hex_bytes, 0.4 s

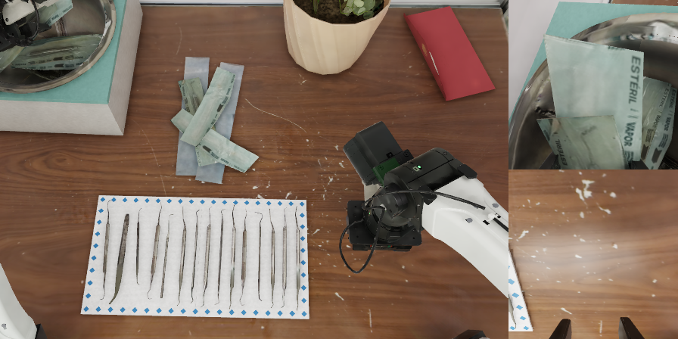R 195 762 208, 0 100 -1, 100 0 -2, 35. L -369 682 587, 41 67 61, 35 50 -79, 47. Camera 850, 1 92 40, 100 -1 0

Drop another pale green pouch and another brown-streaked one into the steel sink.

8008008008008008009D48097F97F17FB8027FA261
